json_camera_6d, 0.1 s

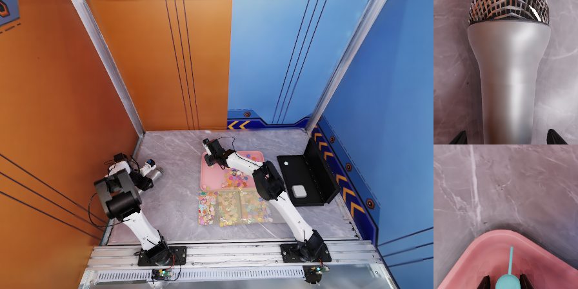R -47 78 1085, -37 4 93, 83 -43 36, 24. L -377 207 964, 20 41 89, 83 41 -38, 64. Camera 887, -2 -66 -75
{"right": {"position": [-0.047, 0.078, 1.085], "rotation": [-0.410, -0.903, -0.126, 0.832, -0.427, 0.355], "gripper": 0.024}, "left": {"position": [-0.377, 0.207, 0.964], "rotation": [0.516, -0.817, 0.258, 0.832, 0.407, -0.377], "gripper": 0.064}}

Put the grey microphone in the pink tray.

{"right": {"position": [-0.046, 0.079, 1.086], "rotation": [-0.414, -0.902, -0.124, 0.832, -0.430, 0.351], "gripper": 0.016}, "left": {"position": [-0.377, 0.207, 0.964], "rotation": [0.516, -0.818, 0.256, 0.832, 0.407, -0.377], "gripper": 0.055}}
